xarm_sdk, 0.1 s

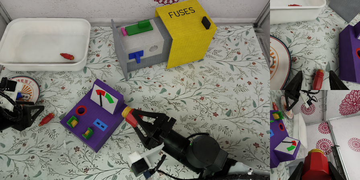R 211 -2 200, 57 82 3, 14 -13 98, 38. L 304 333 79, 65 -48 -59, -41 -87 27, 45. Camera 15 5 708, 49 -1 -87, -1 -100 0
right.set_servo_cartesian([211.3, -1.5, 200.1, 88.4, -11.0, 145.3])
right.set_gripper_position(341)
left.set_servo_cartesian([304.3, 332.6, 78.6, 155.6, -49.7, -6.1])
left.set_gripper_position(403)

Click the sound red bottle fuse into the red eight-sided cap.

right.set_servo_cartesian([211.3, -1.5, 200.0, 88.5, -11.0, 145.3])
right.set_gripper_position(0)
left.set_servo_cartesian([280.3, 331.2, 68.5, 170.0, -59.1, -29.8])
left.set_gripper_position(407)
